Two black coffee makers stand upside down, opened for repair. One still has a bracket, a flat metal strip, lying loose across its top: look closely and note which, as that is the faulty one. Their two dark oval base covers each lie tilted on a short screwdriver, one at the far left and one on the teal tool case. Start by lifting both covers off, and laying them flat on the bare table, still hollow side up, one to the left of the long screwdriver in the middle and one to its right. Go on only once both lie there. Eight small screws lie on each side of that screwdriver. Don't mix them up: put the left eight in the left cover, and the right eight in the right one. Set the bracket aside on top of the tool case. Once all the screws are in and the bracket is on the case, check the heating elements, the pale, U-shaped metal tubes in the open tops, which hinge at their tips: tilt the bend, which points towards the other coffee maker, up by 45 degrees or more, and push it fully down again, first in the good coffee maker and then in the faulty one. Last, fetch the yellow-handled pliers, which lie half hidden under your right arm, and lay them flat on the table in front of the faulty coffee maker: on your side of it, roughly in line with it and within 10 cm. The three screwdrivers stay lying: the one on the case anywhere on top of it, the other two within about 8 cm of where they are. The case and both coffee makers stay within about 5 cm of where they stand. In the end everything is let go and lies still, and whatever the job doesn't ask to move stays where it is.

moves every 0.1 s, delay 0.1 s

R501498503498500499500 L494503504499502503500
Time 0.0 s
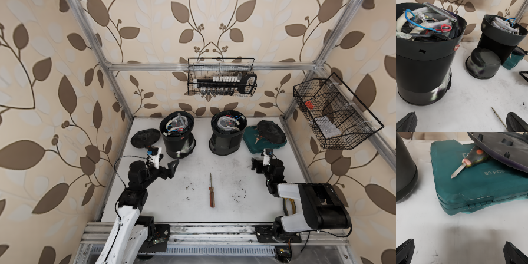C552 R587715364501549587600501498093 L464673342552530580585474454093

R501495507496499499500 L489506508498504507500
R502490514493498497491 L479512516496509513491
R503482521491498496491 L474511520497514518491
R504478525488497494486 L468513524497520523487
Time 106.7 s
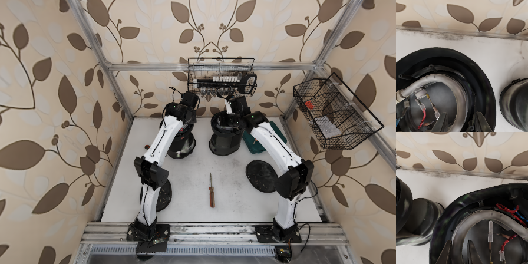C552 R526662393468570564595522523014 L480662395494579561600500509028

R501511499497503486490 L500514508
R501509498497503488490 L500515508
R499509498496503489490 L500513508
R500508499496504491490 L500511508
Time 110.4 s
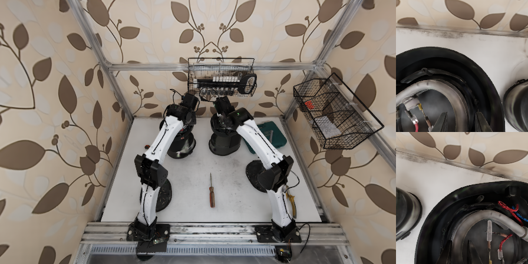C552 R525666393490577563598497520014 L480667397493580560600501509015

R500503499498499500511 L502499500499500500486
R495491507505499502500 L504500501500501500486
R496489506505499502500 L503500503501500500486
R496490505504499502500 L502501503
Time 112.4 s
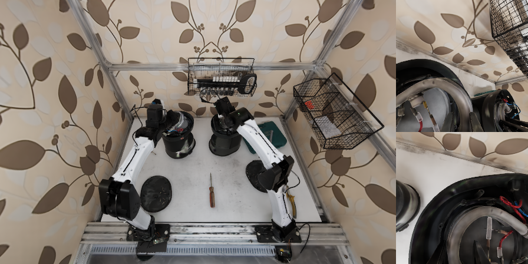C552 R526668391491580559598496520026 L471653394542541581570428500015

R501460498510499505500 L496496497508502487490
R501459499511499505500 L496496497508502487490
R500458499511499506500 L498498498506501491490
R500458499511500506500 L500499499505501495490
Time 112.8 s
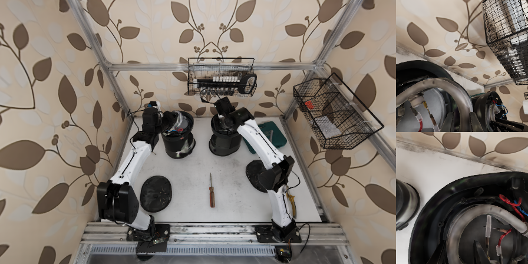C552 R526668391491580559598496520026 L468651393546531583561421496015

R500459499511500506500 L502500500504501498490
R500461500511500505500 L502500499504502499490
R500461500511499505500 L502501499503502499490
R500464500510499505500 L501501499503501499490
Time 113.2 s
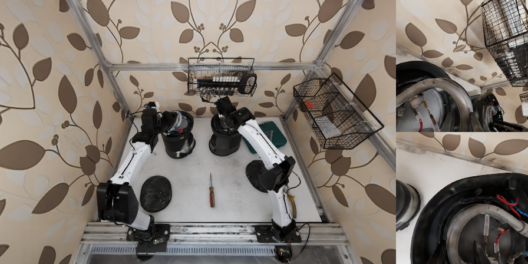C552 R527665390490579561598497520026 L468651393546530583559419496015

R499473502508500504500 L502501500503502500490
R498487504505500502500
R498500504 L502501501
R499506504 L501501501
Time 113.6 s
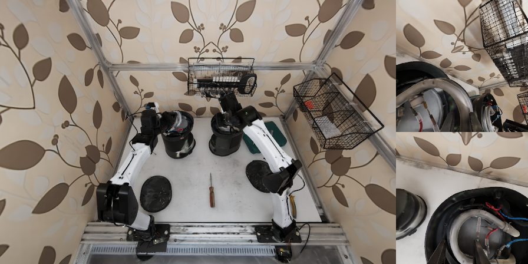C552 R527656390486573567598500520026 L468651393547528584558419494015

R499507502
R500508501
R500508501
R500508501
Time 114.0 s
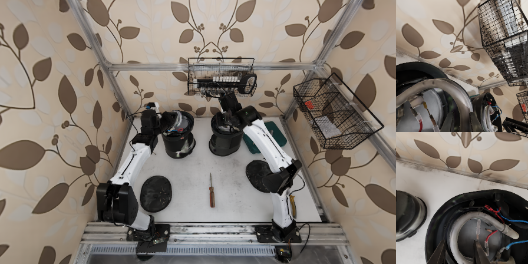C552 R527656391486573567598500520026 L468651393548527583558419493015

R499507501 L500502501
R499507500 L499502501
R499507501 L499502501
R500507501 L499502501
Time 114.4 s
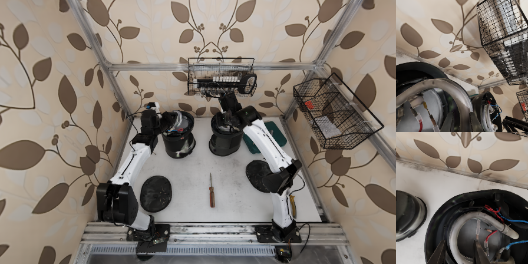C552 R527656391487573567598500520026 L469651393548527583558419493015

R500506501 L499502501
R500505500 L499502501
R499503499 L499502501
hold
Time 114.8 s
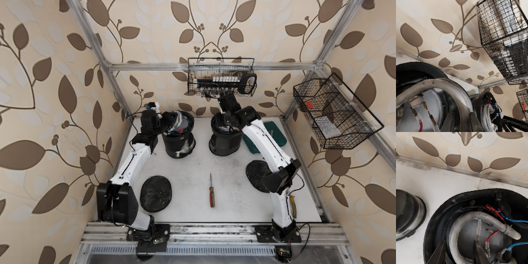C552 R527657391487574567598499520026 L469651393548527583558419493015

hold
hold
R505495493 L501502501499499502490
R508490487499501500500 L502502502498499504490
R517486475499502500500 L503503503497499506490
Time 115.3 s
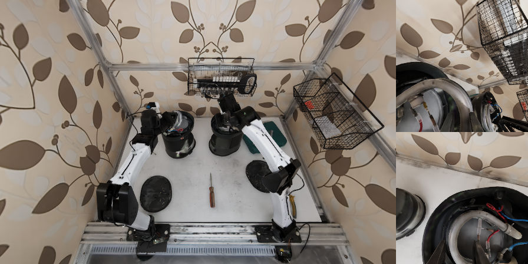C552 R527660390488576565598498520026 L469651393548527583559420492015

R525475465501503502500 L505504503496499509490
R526471465502503503500 L505504502495499508490
R527467466505504505500 L504504501495499509490
R528473467505505505500 L505504501494499509490
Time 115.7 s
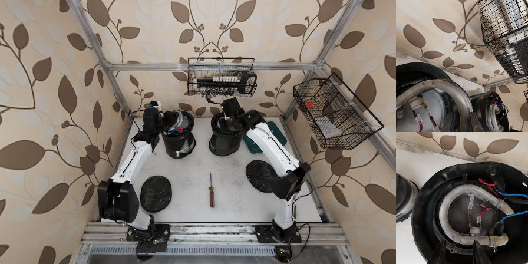C552 R533658381490577563598497519026 L470652394546532583565424494015

R531484464503505503500 L506505500494499510490
R524483475504504504500 L505504500494499508490
R524486477505504504500 L504504500494499508490
R526490476505505504500 L505504500494499508490
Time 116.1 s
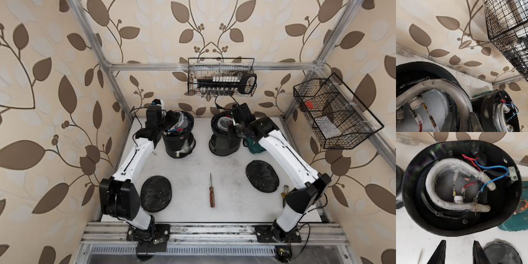C552 R542658371492578562599497516026 L471653395543540581572430496015

R530497470504505504500 L505504500494499509490
R524491477505504505500 L504503499495498507490
R524491479505504505500 L504504499494498507490
R523495479505504505500 L504504500494498507490
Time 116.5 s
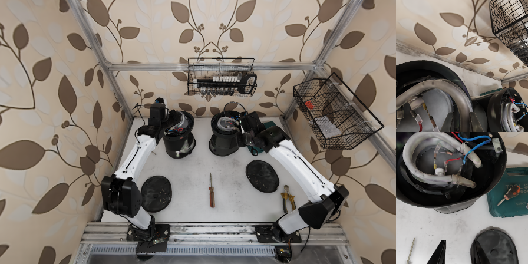C552 R551661363495579561599496513026 L473654395539546580577437498015

R527504474503504504500 L505504500494498508490
R521501479504503504500 L503503499494498506490
R520499480505503505510 L503503499494498506490
R520502480505503505510 L503504499494498506490
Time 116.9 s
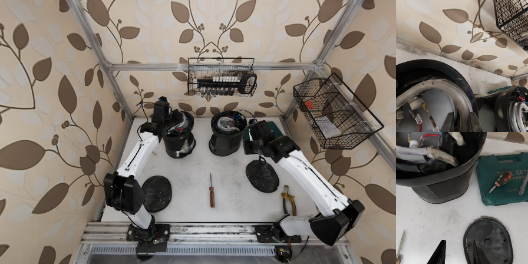C552 R559666355498580561600496509030 L474656396535552578583444500015

R524508475503503504506 L504504500494498507490
R518503480503502504500 L503503499495498505490
R517503481504501505507 L503503499494498505490
R519506480503501504507 L503503499494498505490
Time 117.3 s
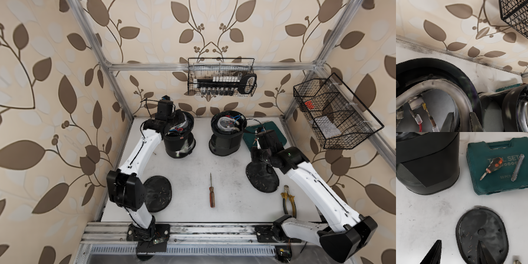C552 R568673348500580560600497504040 L476657396530558576588453502015

R523512475502501504500 L503504500494498506490
R516506480503500504500 L502503499495498504490
R516506481503499504507 L503503499495497504490
R517508480503499503507 L503503499494497505490
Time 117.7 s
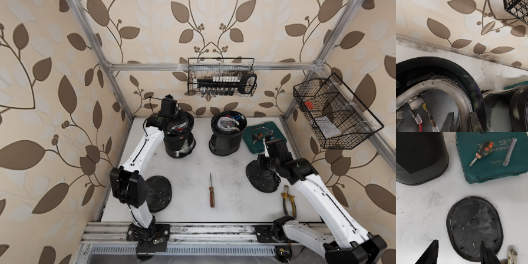C552 R575677341501580559600498501045 L476658397526562574591459503015

R522513476502500503500 L503504500494497506490
R515508480503499503500 L502502499495497504490
R514508481503499503507 L502503498495497504490
R516511480502499502507 L503503498494497504490
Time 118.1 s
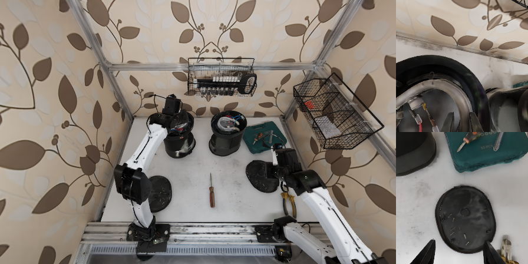C552 R583683334503581559600498497051 L477660397520567572595468504015

R521516476 L503504499494497505490
R515510480502498502500 L502503498495496503490
R513510480502497502507 L502503497495496504490
R514513478501497502507 L502503498495496504490
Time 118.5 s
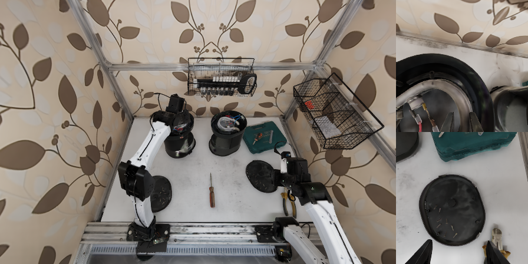C552 R592688328506580559600498492058 L478662398514571569597476505015

R518519474500497502500 L503504498494496505490
R512514479500496502500 L502502497495496503490
R508514479500494502506 L502503497495496503490
R508515479501493502506 L502503497495496504490
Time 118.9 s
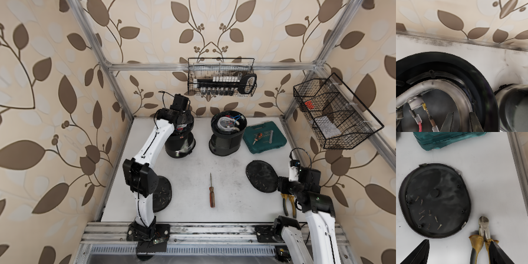C552 R601693321510580559599498487064 L479663398508574567599485505015

R511519477500494503500 L502503497495496504490
R511520476500494502506 L502504496495496504490
R508520479501491502505 L502504496495496504490
R504518482502490502500 L502503496495496504490
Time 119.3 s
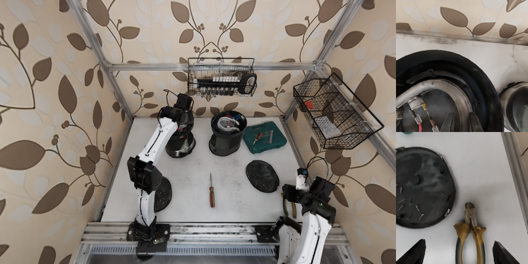C552 R610701312513583554598498480072 L479665398502577564600494505015

R501516487503489502505 L502503496496496503490
R498515493504489501505 L501503495496496502490
R496514495504490501500 L501502495497496501490
R497511497504491501500 L501501496497495501490
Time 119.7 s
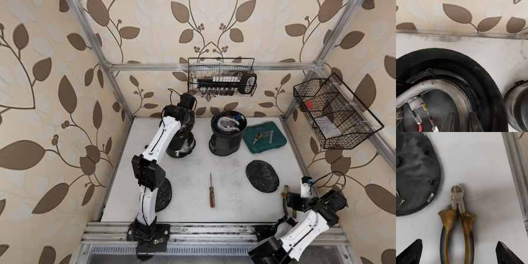C552 R614708306512584553598498481077 L479666399496578562600501505015

R498505500505493500500 L501501496497495500490
R497504503505494500500 L501500496497495499490
R496504505505495500500 L500501495497495499490
R496504506505496500500 L499502494497495500490
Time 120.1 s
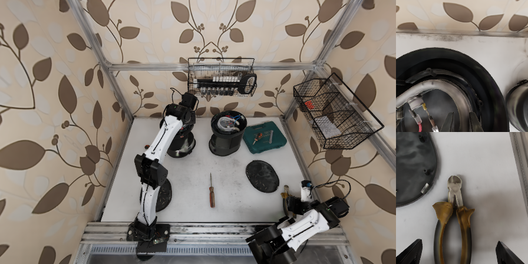C552 R615712304510585552599498484077 L480667399495579561600503505015

R496504505505497501500 L499502494497495500490
R497504505505498501500 L499503494497495500490
R497503505505498501500 L498503494497495500490
R496501506505498501500 L497503493497495500490
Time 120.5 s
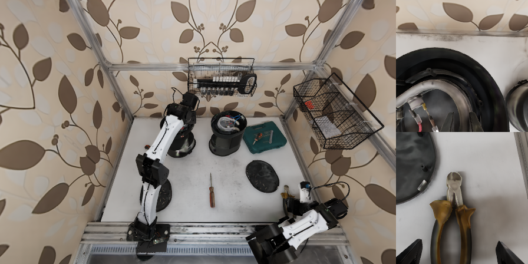C552 R615715304510585552599498485077 L480667399494579561600504505015

R496498506505498501500 L497503493497495500490
R495496506505498501500 L497503493497495500490
R495496506505498501500 L497503493497495500490
R494496506505498502500 L496503494497496500490
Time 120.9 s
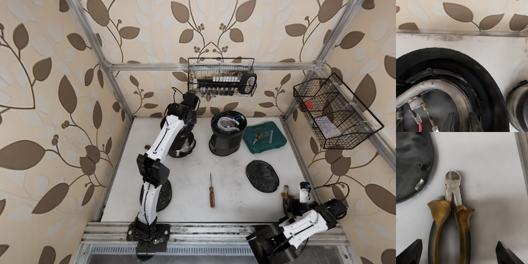C552 R616715304511584552599497485077 L481667399493579561600504507015

R494496506505498502500 L496503494497497500490
R495496505504498501500 L497503494
R496497503503499501500 L498503494
R497499501 L498502495
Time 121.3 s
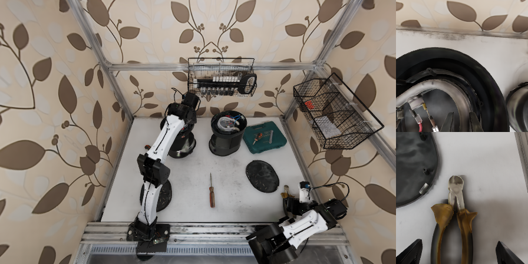C552 R615714305509582556599498486077 L480667399491580560599503510015

R497500500 L500502496
R498501499 L500502497
R498501499 L501502499
L501502499
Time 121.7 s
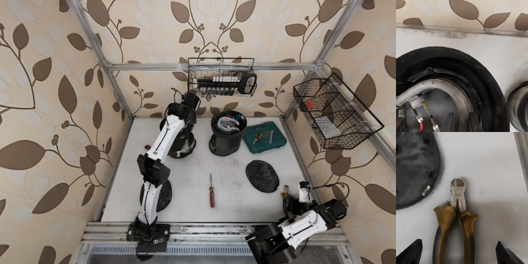C552 R614714305509582557599499486077 L480667398490580559599504511015

L501502499
L501502499
L501502499
L501502499
L501502499
L501502499
L501502499
L502501499500502500514
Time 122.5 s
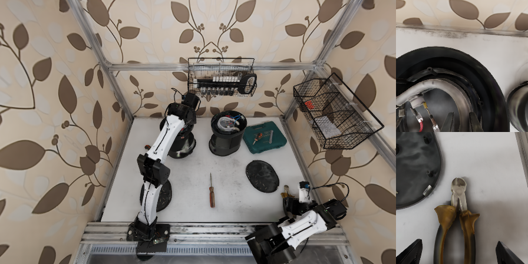C552 R614714305508582557599499486077 L480667398490580559599504510015

L501502499499501500512
L501501500500501499511
L500493503503498498500
L501493503503498498500
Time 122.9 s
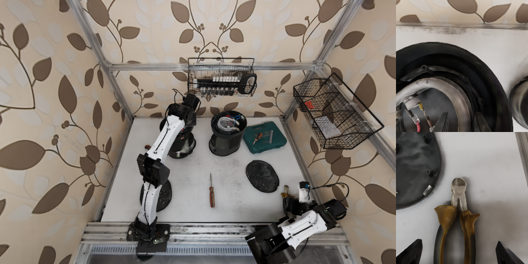C552 R614714305508582557599499486077 L480669397491582557600506507027

L501493503503498498500
R498510503499502500500 L499483500505498497500
R496520507499504500500 L498473498507498496500
R498528507500504499500 L497464495509498495500
R505528506501505498500 L496454492511498494500
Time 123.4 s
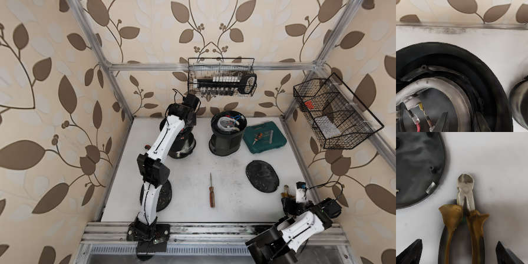C552 R610720306506583555599502487077 L480669397491582557600506507027

R511518505501505497500 L496455493511498495500
R511510504501503497500 L496461494510498496500
R511501505502502496492 L496470497508498497500
R509498505502501496492 L496477498506498498500
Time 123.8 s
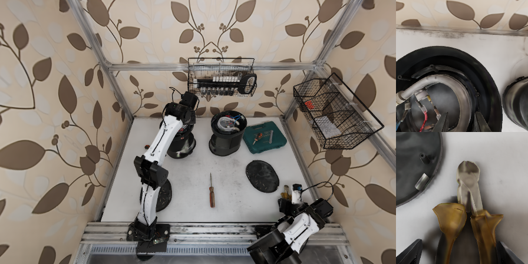C552 R612726306508583555599501483074 L480663395494580560600502508027

R507498503502501497484 L496478499506498498500
R506498503501501497484 L496478499506498498500
R505498502501501498484 L496480499506499499500
R504498502501500498484 L496483499505499499500
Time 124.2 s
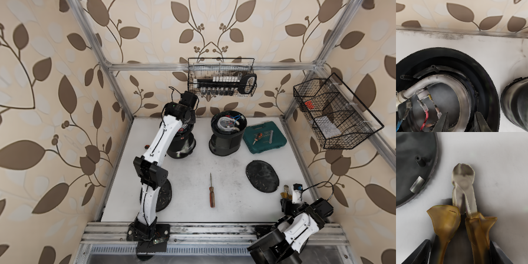C552 R612726307509583555598501483060 L480661395495579561600501508027

R504498502501500498492 L497488500504499500500
R504498502501500498492 L498496502
R504490502501500498492 L499502504
R503484502 L500504504
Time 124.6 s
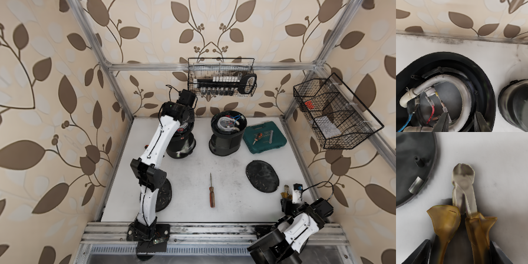C552 R613726307510583555598500483059 L479656394495576564600499509027

R502479502 L500504503
R502476502 L501505502
R502476503 L501505502
R501478503 L501505502
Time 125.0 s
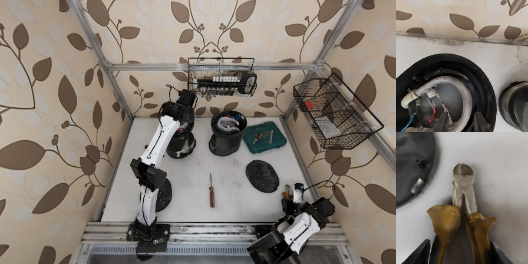C552 R613722307511583555598499482059 L479656395494576565600500509027

R500480503 L500505501
R500480503 L501505501
R500480503 L501505501
R501481503 L501505501
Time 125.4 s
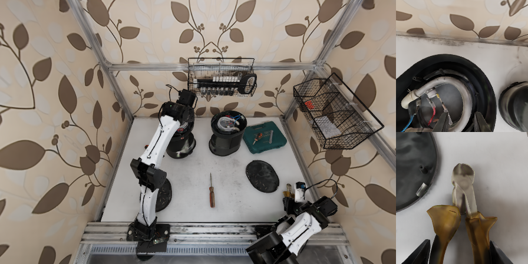C552 R613719306511583554598499482059 L479656395494576565600500509027

R501484503 L500505501
R501487503 L500504501
R501488503 L501503500
R501488504 L501502500
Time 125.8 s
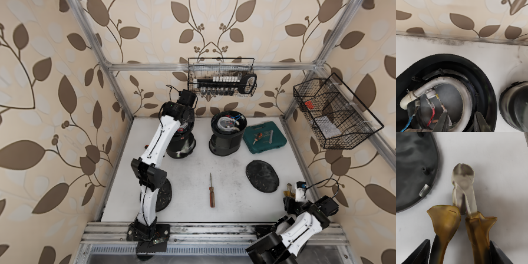C552 R613718306510583554598500482059 L479657395494576565600500509027

R502488504
R502489504
R500493503
R498497502
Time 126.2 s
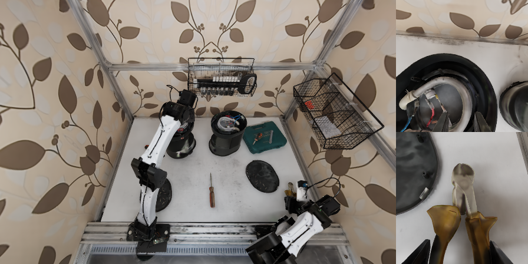C552 R614716307512583555598498482059 L479657395494576564600500509027

R498499501
R498499502
R499499502
hold
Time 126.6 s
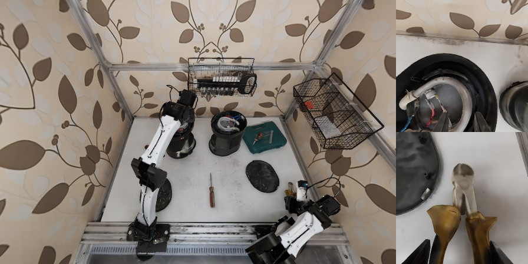C552 R613716307511583555598499482059 L479657395494576564600500509027

hold
hold
hold
R492500502500498500490 L499498497
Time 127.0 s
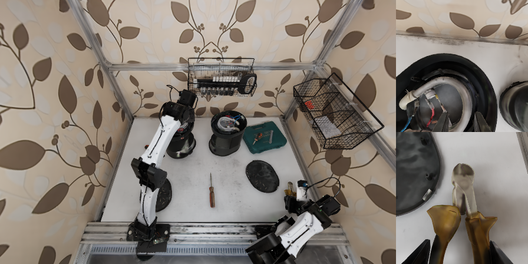C552 R613715307511582556598499482059 L479657395494576564600500509027

R484499504500496500490 L498496495
R473499507500493500490 L496494491500499500500
R467501505498494500490 L493491487
R463505504496495502490 L489489484500498500500
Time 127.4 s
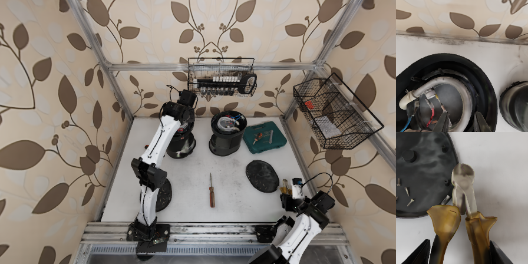C552 R605713311504579561600497497059 L479658395494577564600501509027

R464508502495498502490 L485483482501497499500
R468511501494501502490 L482477482503497499500
R473510502495504500490 L481476482503497498500
R473510506496505499490 L476479484503496499500
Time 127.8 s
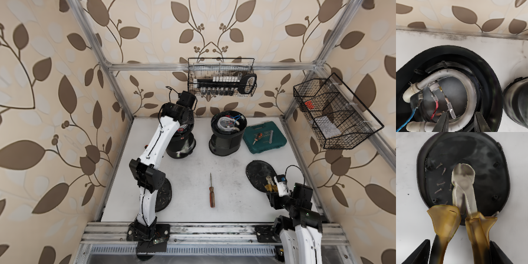C552 R587712313489581558598501517059 L477657391493578562600501510027

R472507511498505497490 L473482486503496499500
R465504520501503497490 L470485486502496499500
R459499527504502497490 L469484488503496499500
R451492535508500498490 L469482489504496498500
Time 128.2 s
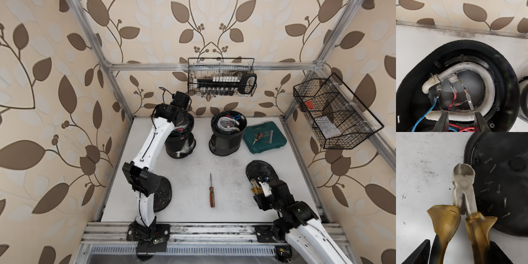C552 R570717311482587545594503533059 L469657388489579561599502515027

R444485541512498501490 L469482490505497498500
R438480545514496504490 L470483490504498498500
R435480544514494505490 L472484490504499498500
R432480542513491505490 L473485491504499498500
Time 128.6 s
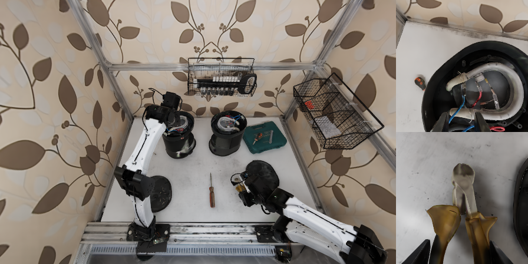C552 R551717317478588541589502545059 L458655386486578561598502520027

R430483540512489504490 L474486490504500498500
R430485537511487504490 L473486490504500498500
R430486534510485503490 L473485490504500498500
R429487531509484503490 L474485490504500498500
